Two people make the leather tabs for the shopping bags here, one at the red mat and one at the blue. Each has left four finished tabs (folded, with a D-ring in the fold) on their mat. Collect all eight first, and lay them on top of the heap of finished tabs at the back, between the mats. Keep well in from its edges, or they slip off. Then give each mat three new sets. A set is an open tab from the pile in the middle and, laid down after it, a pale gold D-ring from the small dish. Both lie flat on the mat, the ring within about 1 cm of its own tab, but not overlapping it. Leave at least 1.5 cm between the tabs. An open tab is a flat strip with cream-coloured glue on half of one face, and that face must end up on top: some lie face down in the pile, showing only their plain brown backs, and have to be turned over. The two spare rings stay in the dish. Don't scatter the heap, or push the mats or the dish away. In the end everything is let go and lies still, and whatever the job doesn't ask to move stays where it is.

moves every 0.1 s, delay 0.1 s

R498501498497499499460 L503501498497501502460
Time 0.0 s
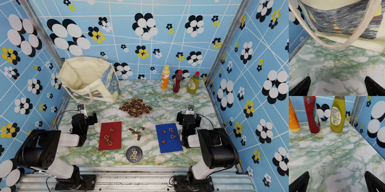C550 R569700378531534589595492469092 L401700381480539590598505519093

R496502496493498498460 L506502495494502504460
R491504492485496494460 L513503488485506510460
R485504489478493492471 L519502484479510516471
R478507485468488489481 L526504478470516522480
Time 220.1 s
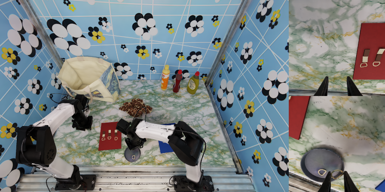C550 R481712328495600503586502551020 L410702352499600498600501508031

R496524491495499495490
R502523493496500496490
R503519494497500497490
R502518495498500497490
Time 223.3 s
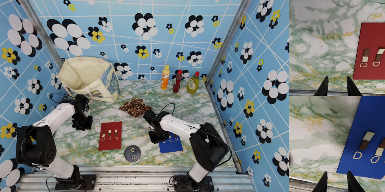C550 R520709335500600498596500529031 L410702352499600498600501508031

R586485517500507500500
R579486514500505500500
R572487512500503500500
R559487511500501500500
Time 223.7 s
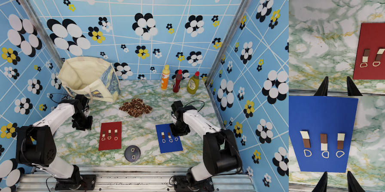C550 R548706342500600498599500513031 L410702352499600498600501508031

R550485512502500500500
R534487511
R525491507501498500500
R513494504
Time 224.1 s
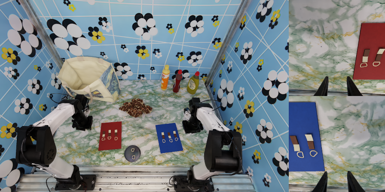C550 R564704345500600499600500509031 L410702352499600498600501508031

R507494503
R504494502
R504493502
R504493503
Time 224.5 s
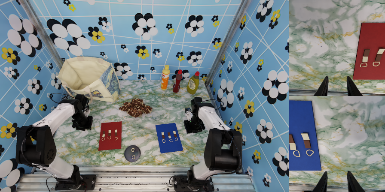C550 R565704345500600499599500511031 L410702352499600498600501508031

R504493503
R503495503
R502497501
hold
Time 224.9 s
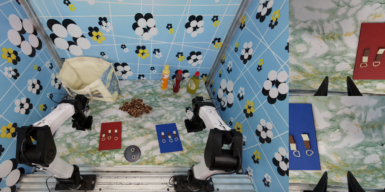C550 R566703346500600499599500511031 L410702352499600498600501508031

hold
hold
hold
hold
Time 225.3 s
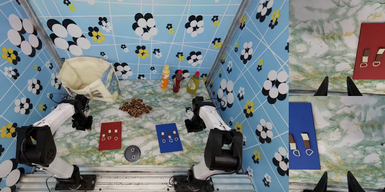C550 R566702346500600499599500511031 L410702352499600498600501508031

hold
hold
hold
hold
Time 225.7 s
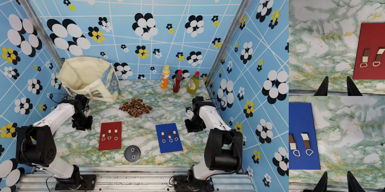C550 R566702346500600499599500511031 L410702352499600498600501508031

hold
hold
hold
hold
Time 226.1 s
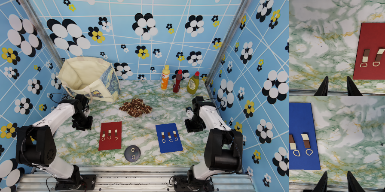C550 R566702346500600499599500511031 L410702352499600498600501508031

hold
hold
hold
hold
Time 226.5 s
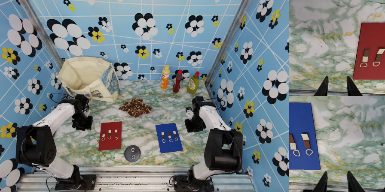C550 R566702346500600499599500511031 L410702352499600498600501508031

done
